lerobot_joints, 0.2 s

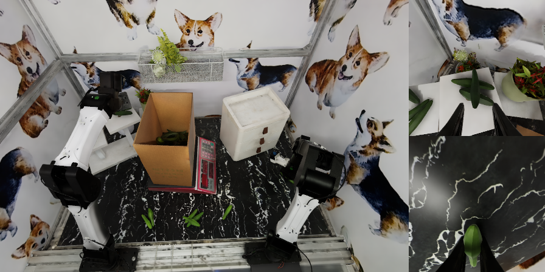R joints -28 113 72 -48 -1 -66, 315 -464 13, 2 -1 -100, 63 -78 2, 19. L joints -7 112 122 -50 -23 -18, 527 299 333, 75 30 -59, 37 -93 0, 40. Camera -122 -47 854, 65 -2 -76, -4 -100 -1
{"right_j1.pos": -28.2, "right_j2.pos": 112.6, "right_j3.pos": 71.8, "right_j4.pos": -47.6, "right_j5.pos": -0.7, "right_j6.pos": -65.9, "right_grip.pos": 20, "left_j1.pos": -7.2, "left_j2.pos": 111.9, "left_j3.pos": 122.2, "left_j4.pos": -50.3, "left_j5.pos": -23.0, "left_j6.pos": -18.1, "left_grip.pos": 42}

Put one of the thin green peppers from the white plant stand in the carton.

{"right_j1.pos": -24.5, "right_j2.pos": 107.7, "right_j3.pos": 73.4, "right_j4.pos": -55.8, "right_j5.pos": -3.9, "right_j6.pos": -67.3, "right_grip.pos": 17, "left_j1.pos": -5.9, "left_j2.pos": 113.5, "left_j3.pos": 119.6, "left_j4.pos": -43.9, "left_j5.pos": -22.7, "left_j6.pos": -18.2, "left_grip.pos": 42}
